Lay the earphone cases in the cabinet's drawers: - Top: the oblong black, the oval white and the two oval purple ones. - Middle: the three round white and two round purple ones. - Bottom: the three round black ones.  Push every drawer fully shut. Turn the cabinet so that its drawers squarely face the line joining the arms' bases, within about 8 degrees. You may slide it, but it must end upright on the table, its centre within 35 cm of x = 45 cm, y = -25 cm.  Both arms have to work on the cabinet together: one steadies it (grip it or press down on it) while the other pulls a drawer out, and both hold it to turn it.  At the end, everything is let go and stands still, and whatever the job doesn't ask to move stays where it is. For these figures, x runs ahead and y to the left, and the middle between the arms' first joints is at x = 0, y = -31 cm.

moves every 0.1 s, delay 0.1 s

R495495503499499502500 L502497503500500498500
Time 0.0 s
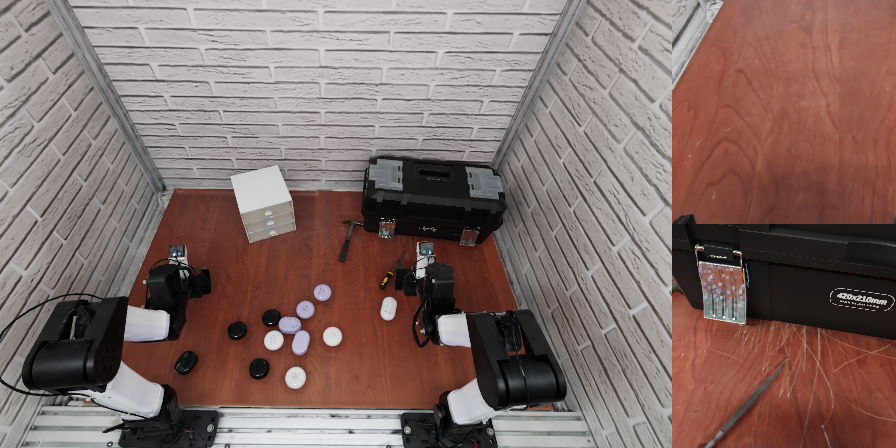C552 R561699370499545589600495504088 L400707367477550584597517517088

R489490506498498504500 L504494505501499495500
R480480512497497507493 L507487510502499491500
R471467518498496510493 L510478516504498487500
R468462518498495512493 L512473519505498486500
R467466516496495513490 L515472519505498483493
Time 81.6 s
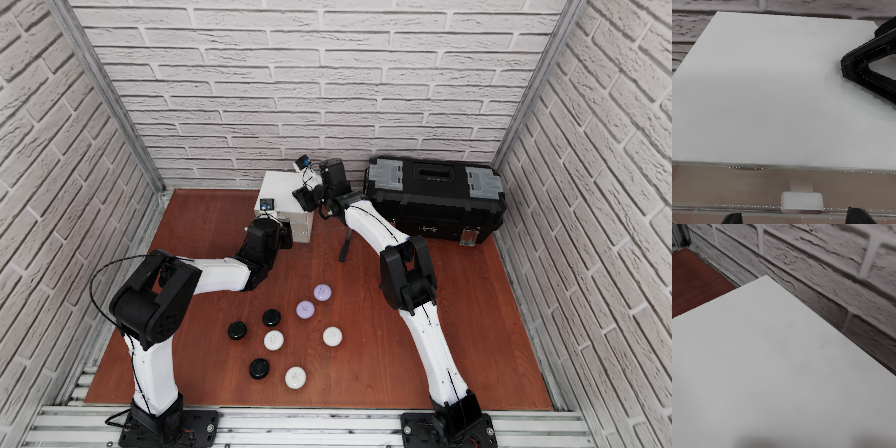C552 R477682424439548563571499570043 L464691400507535594600492496046

R499505499 L500544479486503509500
R499505499 L500542479486503509500
R499505499 L500542479486503509500
R499505499 L500543479485504509500
R499506499 L500539481486503509500
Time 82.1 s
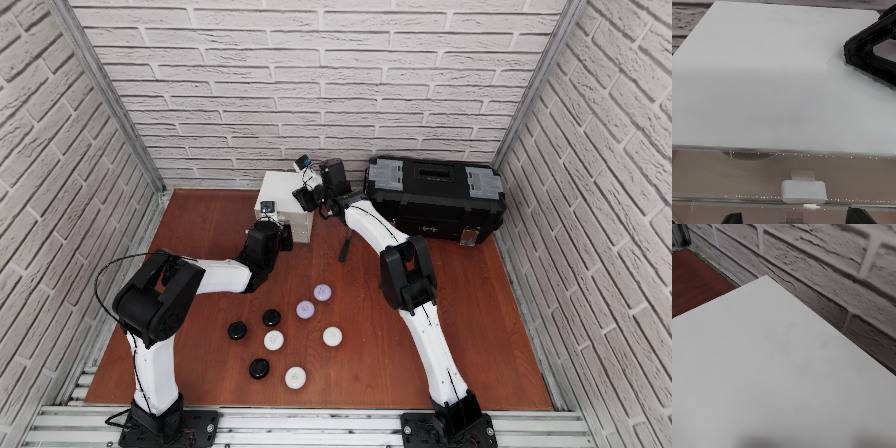C552 R477682424439548563571499570043 L464695398507537593600493495046

R499505499 L499532485488503507500
R499505499 L499523489491502506500
R499505499 L498516492493501504500
R499505499 L499510496495501503500
R499505499 L500506497497501501500
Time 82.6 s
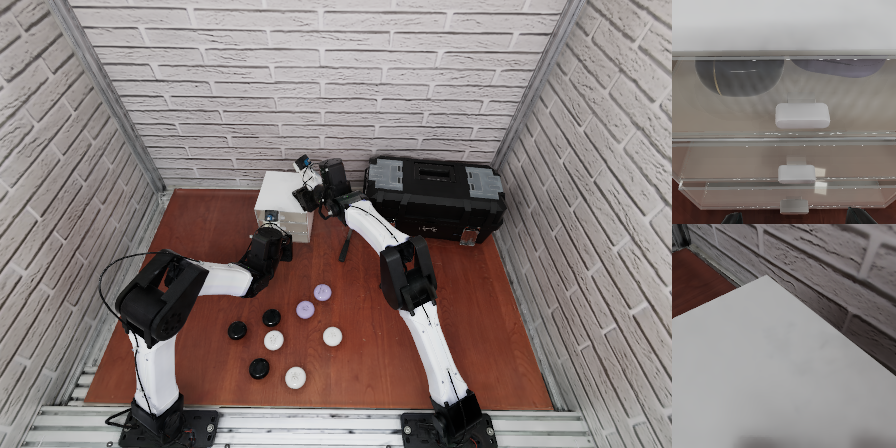C552 R477682424439548563571499570043 L464702395506545589600499494046

R499505499 L500502499
R499505499
R499505499
R499505499 L500498501
R499505499 L499498501
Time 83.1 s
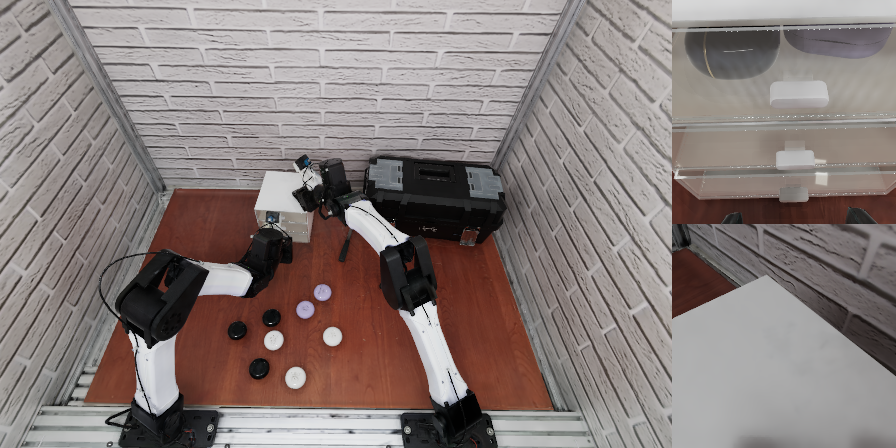C552 R477682424439548563571499570043 L464703394507547588600500493046

R499505499 L499498501
R499505499 L500498501
R499505499 L500498501
R499505499 L500498501
R499505499 L500498501
R499505499 L500498504
R499505499 L501498506
R499505499 L502497512
R499505499 L504497515
R499505499 L504495517
R499505499 L501496516
R499505499 L500497514
R499505499 L500498513
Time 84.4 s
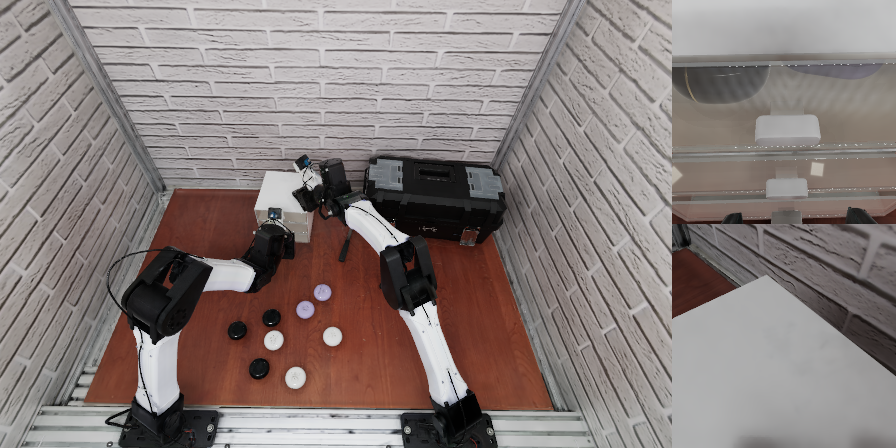C552 R477682424439548563571499570043 L465703398507546588600499493046

R499505499 L501498511
R499505499 L500498511
R499505499 L500499510
R499505499 L499499508
R499505499 L499499506
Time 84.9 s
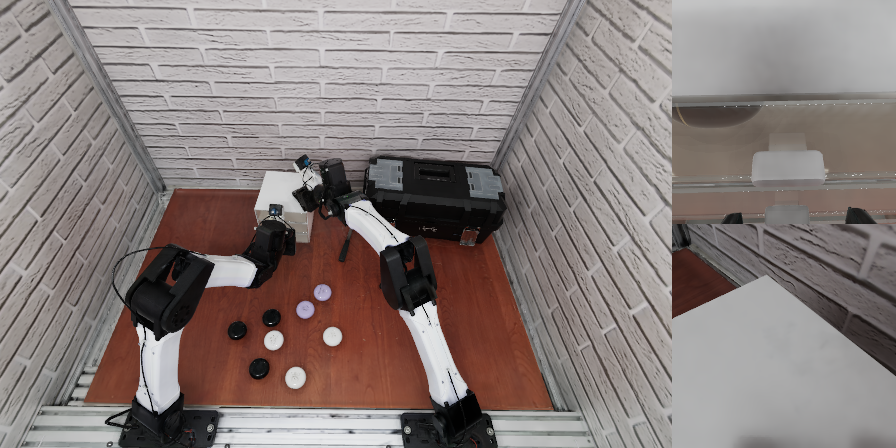C552 R477682424439548563571499570043 L466703401507546588600499493046

R499505499 L499498505
R499505499 L499498505
R499505499 L500498505
R499505499 L500498504
R499505499 L500499502
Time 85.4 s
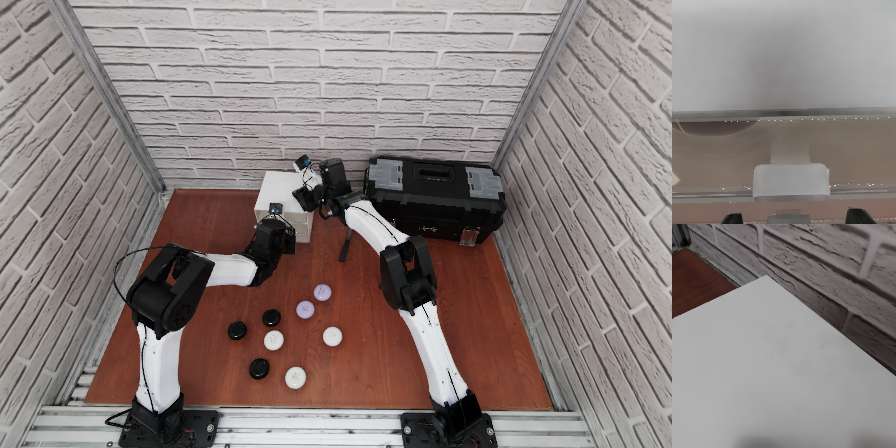C552 R477682424439548563571499570043 L466703402507547588600499493046

R499505499
R499505499
R499505499
R499505499
R499505499
R499505499
R499505499 L500499501501500500493
R499505499 L500500501501500500493
R499505499 L500500501501500500486
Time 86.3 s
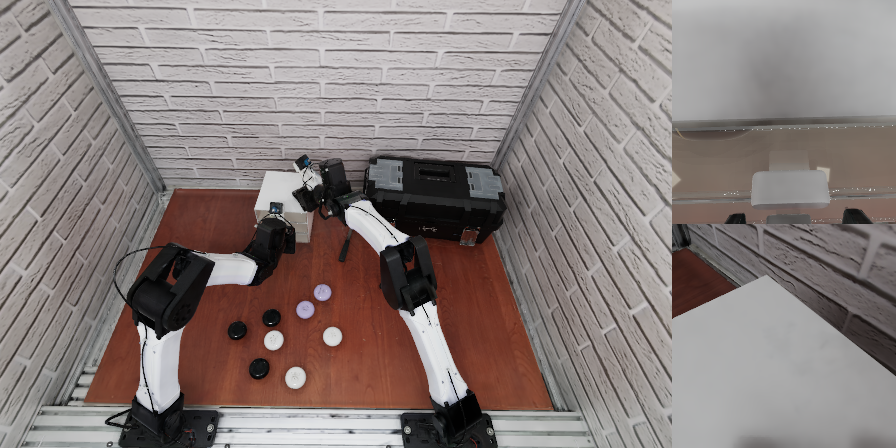C552 R477682424439548563571499570043 L466703402507547588600499492039

R499505499 L500499500501500500486
R499505499 L500498500501500500486
R499505499 L500498500501500499486
R499505499 L500498497501500499486
R499505499 L501498492501500499489
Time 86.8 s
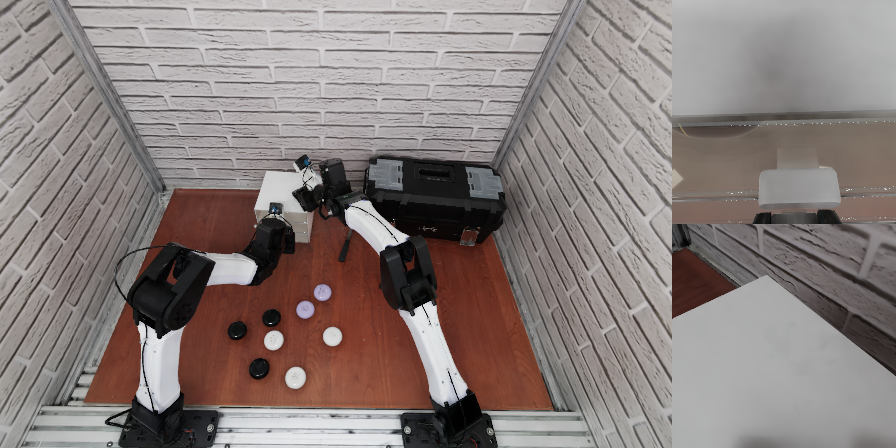C552 R477682424439548563571499570043 L465703402506547588600500493020

R499505499 L500498482499500499493
R499505499 L499498472498500499493
R499505499 L496499460495499500493
R499505499 L495499453492499500490
R499505499 L495499449490499500490
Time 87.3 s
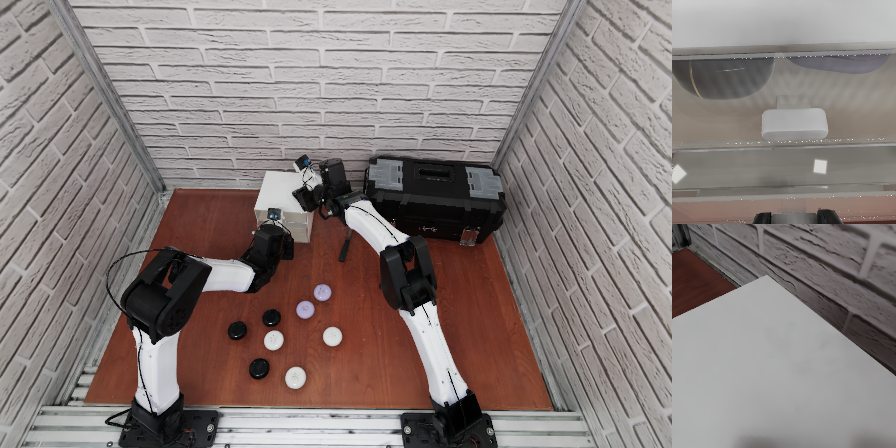C552 R477682424439548563571499570043 L465703396507547588600500492020

R499505499 L495499448488499501490
R499505499 L495499447487499501490
R499505499 L495499447487499501490
R499505499 L496499450488499500490
R499505499 L496499453489499500490
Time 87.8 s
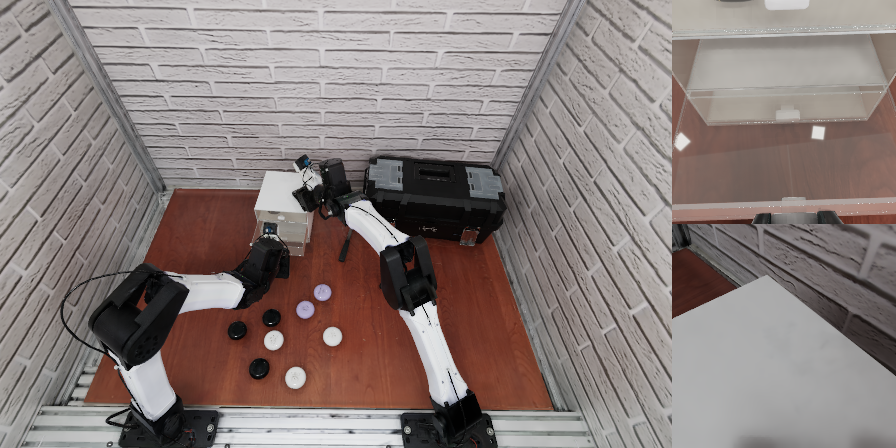C552 R477682424439548563571499570043 L463703377506559580600500492020

R499505499 L497499463492499500490
R499505499 L497499470494499500490
R499505499 L498499480496499500490
R499505499 L498498485497499500490
R499505499 L498498488
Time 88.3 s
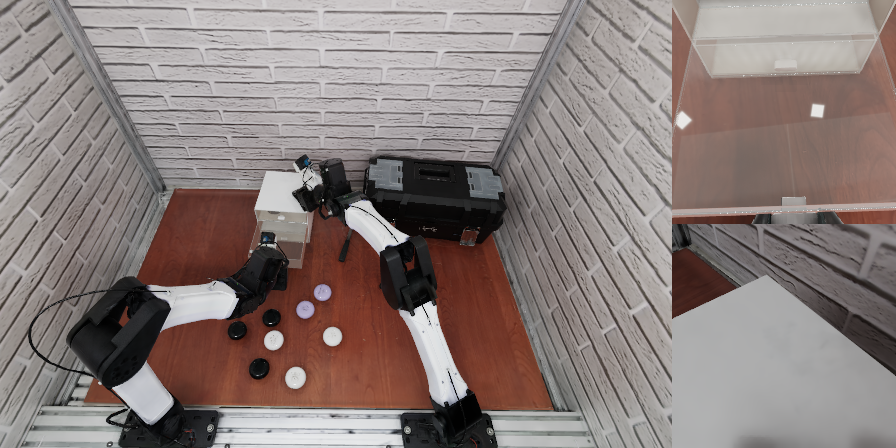C552 R477682424439548563571499570043 L463703370506564577600500493020

R499505499 L498498489
R499505499 L498498489
R499505499 L498498489
R499505499 L498498491
R499505499 L499498495
